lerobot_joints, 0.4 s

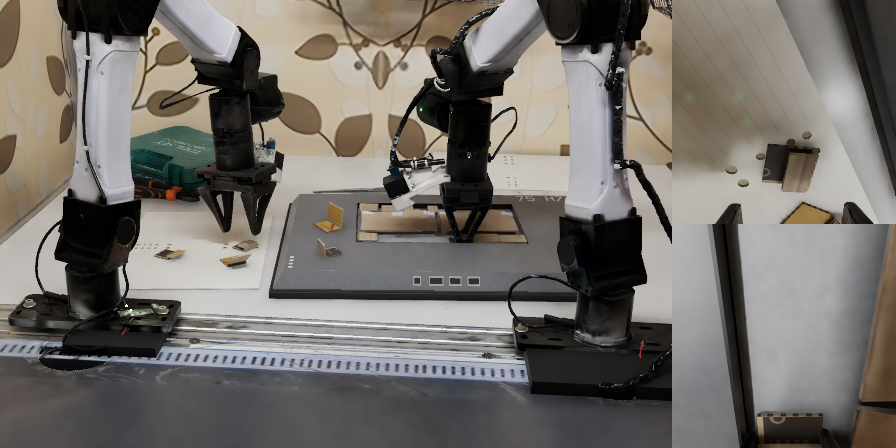R joints 31 100 62 -52 0 -63, 254 -149 39, -1 1 -100, 100 7 -1, 26. L joints -25 100 62 -56 5 -4, 257 174 42, -7 -6 -100, -35 -93 9, 48. Camera -973 -93 534, 93 10 -37, 10 -99 0
{"right_j1.pos": 30.9, "right_j2.pos": 100.3, "right_j3.pos": 62.1, "right_j4.pos": -51.6, "right_j5.pos": -0.1, "right_j6.pos": -63.4, "right_grip.pos": 27, "left_j1.pos": -25.0, "left_j2.pos": 99.5, "left_j3.pos": 62.4, "left_j4.pos": -55.7, "left_j5.pos": 5.1, "left_j6.pos": -3.9, "left_grip.pos": 51}

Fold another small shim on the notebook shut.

{"right_j1.pos": 30.9, "right_j2.pos": 100.3, "right_j3.pos": 62.1, "right_j4.pos": -51.5, "right_j5.pos": 0.0, "right_j6.pos": -63.4, "right_grip.pos": 25, "left_j1.pos": -30.8, "left_j2.pos": 98.3, "left_j3.pos": 61.0, "left_j4.pos": -53.4, "left_j5.pos": -5.4, "left_j6.pos": -51.6, "left_grip.pos": 51}
